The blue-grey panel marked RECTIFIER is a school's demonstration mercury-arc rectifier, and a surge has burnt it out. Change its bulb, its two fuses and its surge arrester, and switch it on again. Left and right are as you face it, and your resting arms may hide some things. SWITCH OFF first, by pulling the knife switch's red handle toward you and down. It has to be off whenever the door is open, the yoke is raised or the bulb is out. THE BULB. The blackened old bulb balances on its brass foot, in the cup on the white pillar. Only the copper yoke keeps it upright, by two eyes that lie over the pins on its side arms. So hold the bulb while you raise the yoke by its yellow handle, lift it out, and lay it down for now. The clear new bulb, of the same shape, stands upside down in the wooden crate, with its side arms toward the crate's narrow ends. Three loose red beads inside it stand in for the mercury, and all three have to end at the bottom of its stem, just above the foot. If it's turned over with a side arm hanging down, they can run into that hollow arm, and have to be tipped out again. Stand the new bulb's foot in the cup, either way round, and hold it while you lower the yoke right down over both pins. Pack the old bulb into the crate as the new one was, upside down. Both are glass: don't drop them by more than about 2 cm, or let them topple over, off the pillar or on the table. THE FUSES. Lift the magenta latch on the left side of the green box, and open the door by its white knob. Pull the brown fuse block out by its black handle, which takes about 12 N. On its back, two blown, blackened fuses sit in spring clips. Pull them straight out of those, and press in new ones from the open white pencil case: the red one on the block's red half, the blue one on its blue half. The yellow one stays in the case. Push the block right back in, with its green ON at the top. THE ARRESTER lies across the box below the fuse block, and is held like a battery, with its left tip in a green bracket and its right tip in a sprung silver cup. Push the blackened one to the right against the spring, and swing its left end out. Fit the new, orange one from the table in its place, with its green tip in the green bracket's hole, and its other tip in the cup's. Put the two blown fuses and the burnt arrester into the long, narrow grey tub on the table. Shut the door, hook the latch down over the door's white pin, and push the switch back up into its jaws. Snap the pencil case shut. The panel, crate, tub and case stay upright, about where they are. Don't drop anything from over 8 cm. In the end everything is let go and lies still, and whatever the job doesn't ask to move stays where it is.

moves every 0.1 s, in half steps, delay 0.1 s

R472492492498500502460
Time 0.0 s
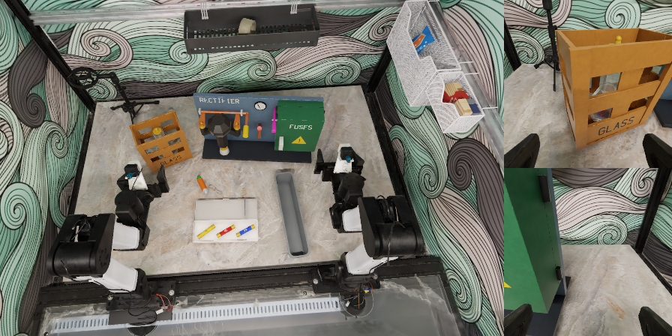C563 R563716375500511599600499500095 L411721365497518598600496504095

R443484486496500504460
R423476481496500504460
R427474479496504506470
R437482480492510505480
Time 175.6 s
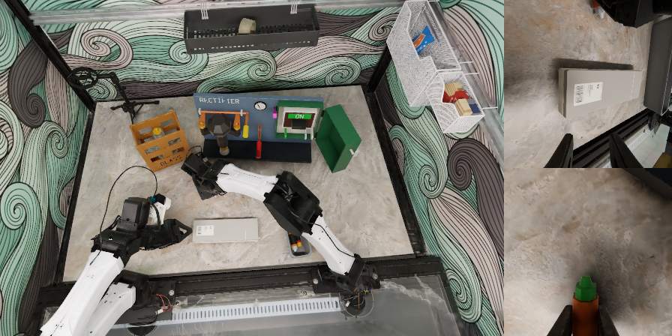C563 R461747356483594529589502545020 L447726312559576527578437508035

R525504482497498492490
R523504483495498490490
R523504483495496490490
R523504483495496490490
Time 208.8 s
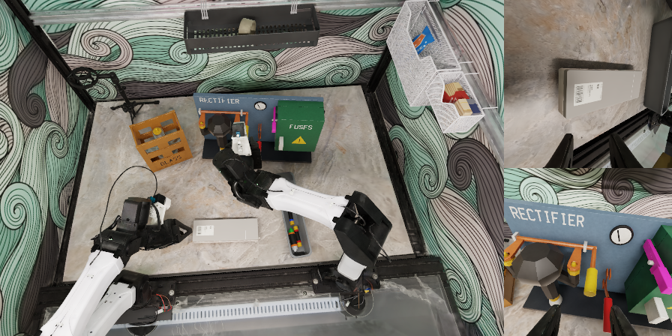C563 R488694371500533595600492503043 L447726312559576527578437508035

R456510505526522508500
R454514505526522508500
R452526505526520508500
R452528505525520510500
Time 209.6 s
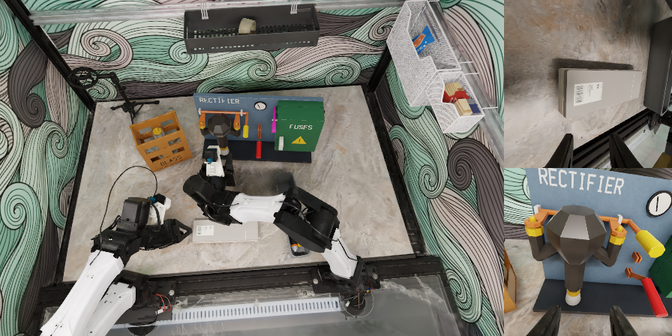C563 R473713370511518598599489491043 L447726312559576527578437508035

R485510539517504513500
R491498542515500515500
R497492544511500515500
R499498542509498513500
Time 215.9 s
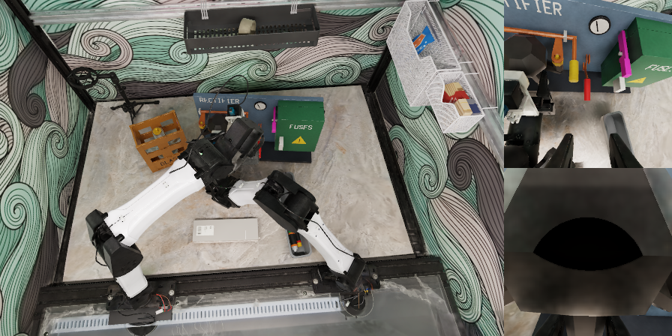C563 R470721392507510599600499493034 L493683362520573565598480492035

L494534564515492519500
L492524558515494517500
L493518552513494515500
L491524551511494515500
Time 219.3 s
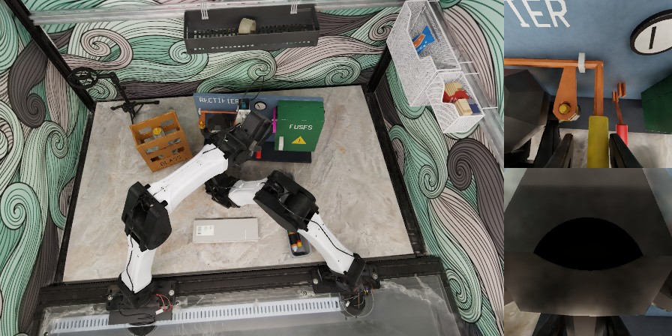C563 R470721392507510599600499493034 L490703385500569573600502499034

L510498497498504496492
L508500497498504496492
L508500497498504496484
L506498498498502498486
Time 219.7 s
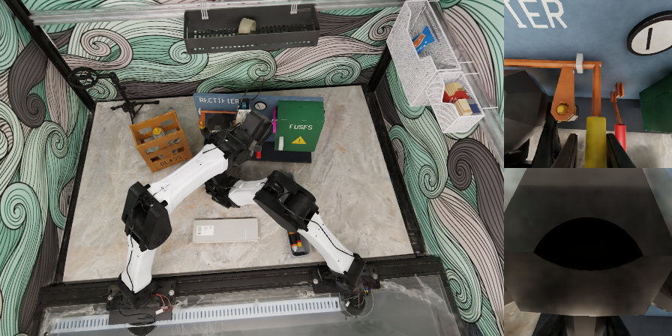C563 R470721392507510599600499493034 L491702385501569572600501498024

L504498498498502498491
hold
hold
hold
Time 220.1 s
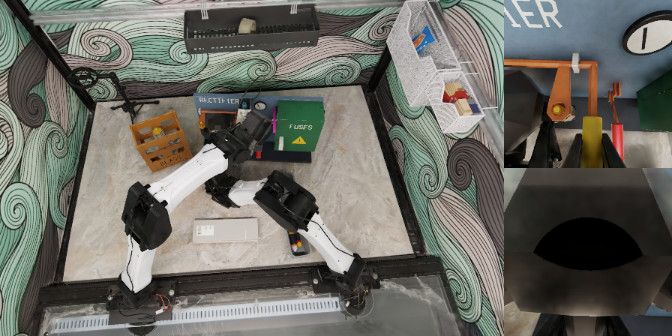C563 R470721392507510599600499493034 L492702385502569572600500497017

L500498498500500500507
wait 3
L502486498504500500500
L504474498508500501500
L502462502512500501500
L499450508514500499500
L497438514518498499500
L495426522522496497500
L496418528526496496500
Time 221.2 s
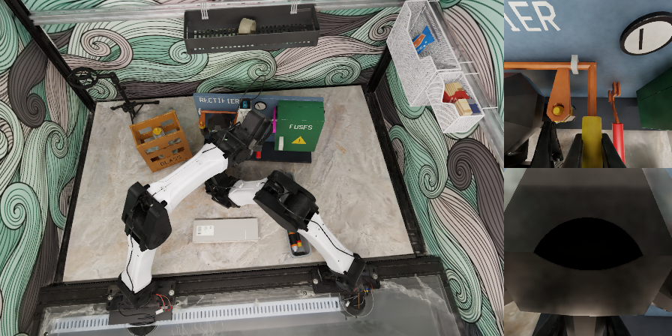C563 R470721392507510599600499493034 L492702385502569572600502495016

L496412534528494494500
L499408538533494492500
L501402546535494492500
L501412542533492492500
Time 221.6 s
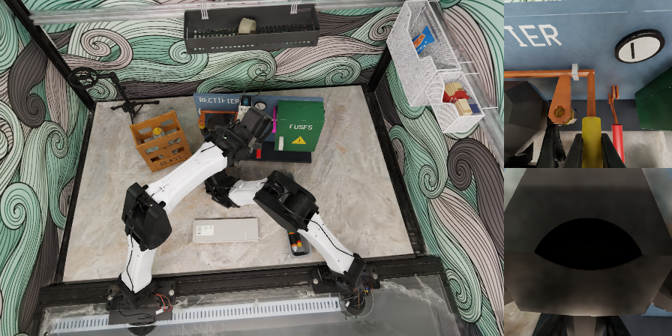C563 R470721392507510599600499493034 L492699385502568573600503494016

L501418540533492490500
L499428538531492490500
L502434536529490488500
L502434536529490488500
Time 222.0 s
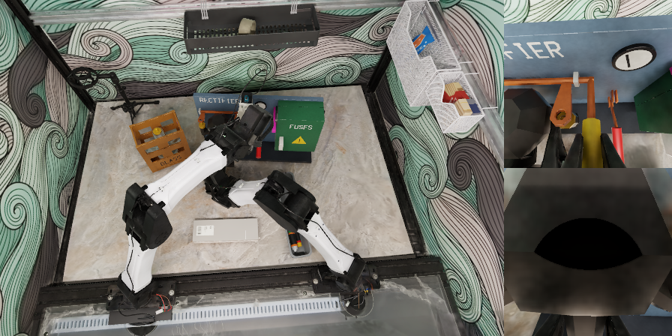C563 R470721392507510599600499493034 L492696386502567574600505493016

L502434536529490488500
L502434536529490488516
L502440532527490488516
L501466518517494491510
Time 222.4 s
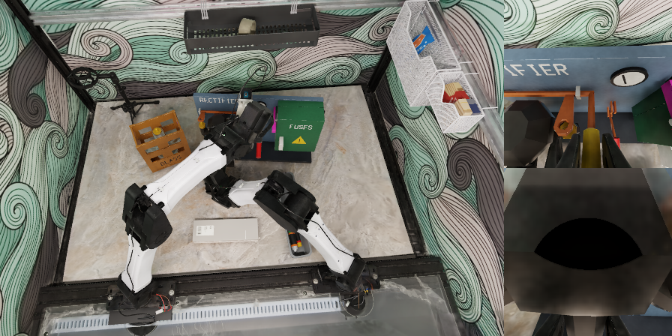C563 R470721392507510599600499493034 L492689390502559581600502496027

L498512496
L499530484488506505500
L499532482486506507500
L499528482488506505500
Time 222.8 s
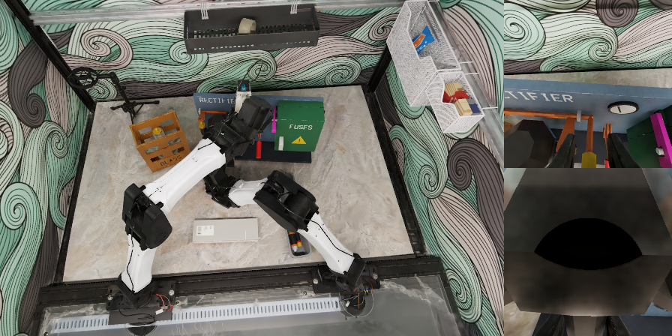C563 R470721392507510599600499493034 L492685393501552585600498500031

L501522484490506503500
L502506470492506501500
L507480460496504500500
L505462452
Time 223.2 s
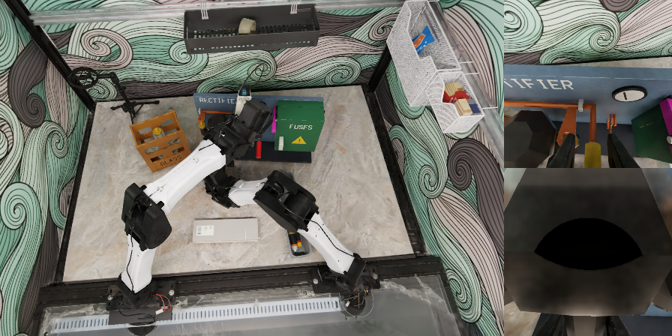C563 R470721392507510599600499493034 L491689391501557582600501498031

L507454448
L477458456496498496520
L446464468490494497520
L427470479488492497510
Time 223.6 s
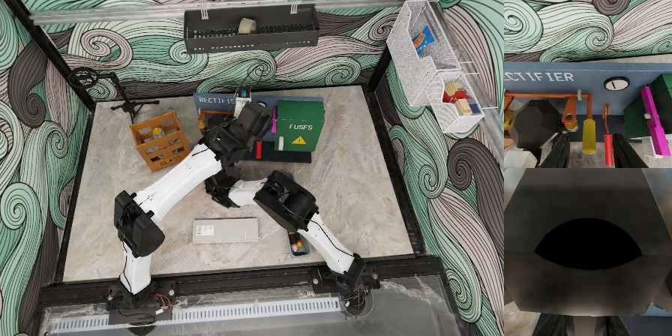C563 R470721392507510599600499493034 L491682384504557582600500496046

L417472484484490497500
L415474484482492499500
L429480483482494499500
L429474485482494499500
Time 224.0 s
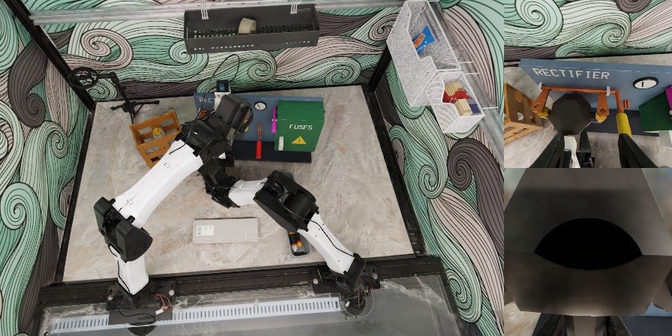C563 R470721392507510599600499493034 L479677382500562578600500500051

L427468487482492499500
L431468489484492499500
L424476493484490499500
L422488495480488501500
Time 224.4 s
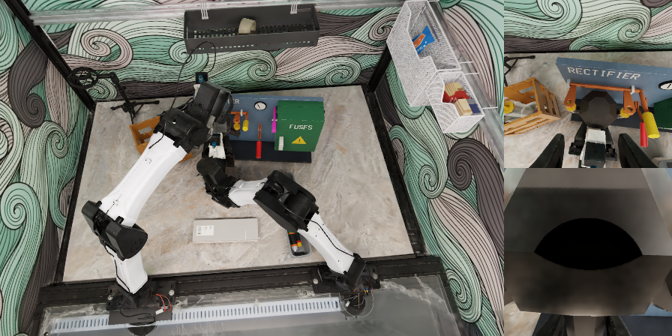C563 R470721392507510599600499493034 L465673381496569572600500506051

L428494497480490503500
L427506505480488503500
L431536513474488504500
L443554516472490504500
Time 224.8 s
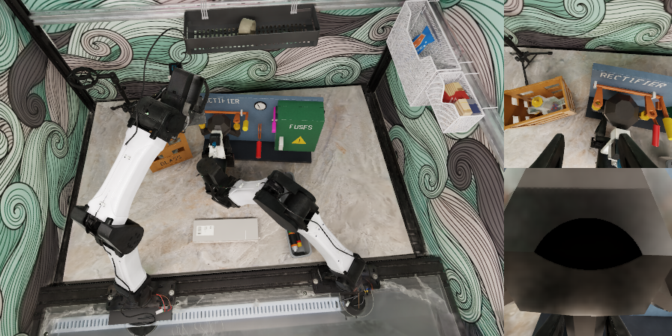C563 R470721392507510599600499493034 L452667381492573568599498514051

L446568522472490502500
L447570521472490500500
L453560521478490499500
L452568525478490497500
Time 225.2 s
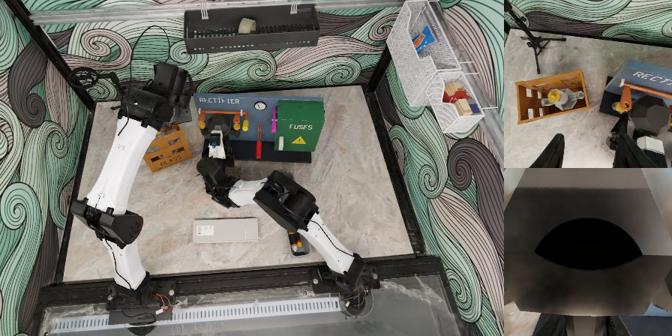C563 R470721392507510599600499493034 L441673383486580558598500522051

L454576529478490495500
L458580527478490495500
L456592531476488494500
L460592531476490494500
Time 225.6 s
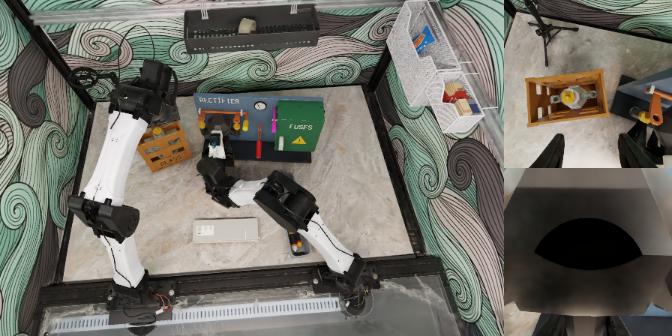C563 R470721392507510599600499493034 L431680385485585551596500529051

L462586532478490493500
L474568526484494495500
L480560523486494495500
L485556521488496495500
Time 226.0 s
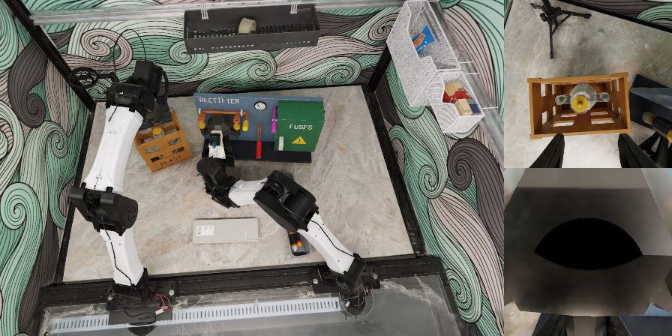C563 R470721392507510599600499493034 L424688388485589543594499535051

L482556523488496495500
L482556523488494497500
L487552521490496497500
L491548519490496497500
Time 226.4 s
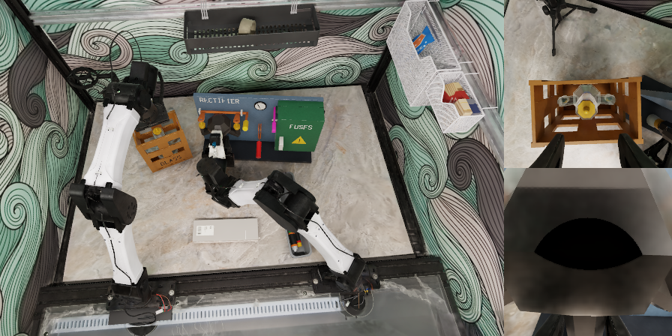C563 R470721392507510599600499493034 L421692389485591539593499538051

L491542519492496497500
L489542519492496497500
L489542519492496499500
L491536517494498500500
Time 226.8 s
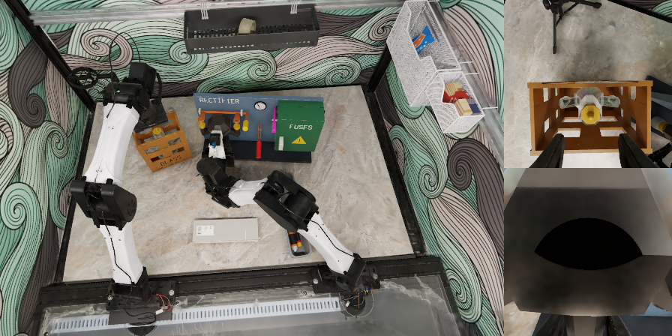C563 R470721392507510599600499493034 L419695390485592537592499539051

L497530518
L499526516
L501526516
L501526516
L499526516
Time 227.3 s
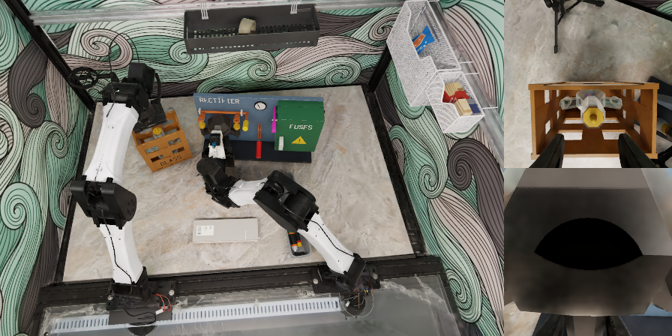C563 R470721392507510599600499493034 L418696390485592536592499540051

L499522514
L499512510
L500498506
L500492504
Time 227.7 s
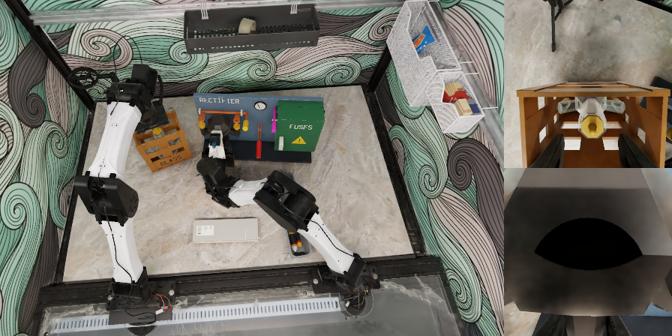C563 R470721392507510599600499493034 L418700392485593534592500540051

L500494502
hold
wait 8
R498500494504500500490 L500510498
R497498490510500501490 L500520498
